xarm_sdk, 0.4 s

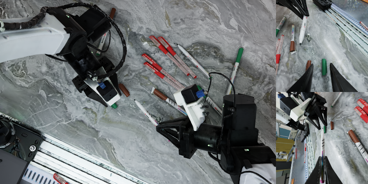R 179 -59 76, -16 85 -50, 63 -30 -71, 9. L 199 90 37, -36 -69 -63, -89 46 1, 39. Camera 145 -10 746, 13 6 -99, 41 -91 0
right.set_servo_cartesian([179.3, -59.3, 75.9, -125.2, -29.3, 29.9])
right.set_gripper_position(82)
left.set_servo_cartesian([198.8, 90.4, 36.6, 179.3, -50.9, -116.6])
left.set_gripper_position(361)

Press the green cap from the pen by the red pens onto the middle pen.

right.set_servo_cartesian([179.4, -59.3, 75.9, -125.3, -29.2, 29.9])
right.set_gripper_position(0)
left.set_servo_cartesian([190.9, 92.6, 27.5, 179.7, -50.6, -117.0])
left.set_gripper_position(374)
